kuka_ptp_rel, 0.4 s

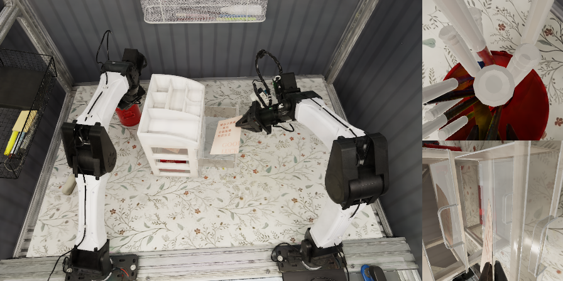R joints 8 104 79 -40 -47 30, 389 -123 163, 17 77 -61, -10 -60 -79, 1. L joints -11 138 135 -69 -22 -52, 538 270 124, 34 33 -88, 70 -71 0, 25. Camera -94 -2 851, 53 -3 -85, -5 -100 0

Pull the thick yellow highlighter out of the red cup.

R: PTP_REL {A1 -0.46, A2 -2.37, A3 0.66, A4 -1.52, A5 1.51, A6 0.68}
R: GRIP(0.0)
L: PTP_REL {A1 0.04, A2 0.24, A3 0.69, A4 -0.68, A5 0.20, A6 -0.08}
L: GRIP(24.2)
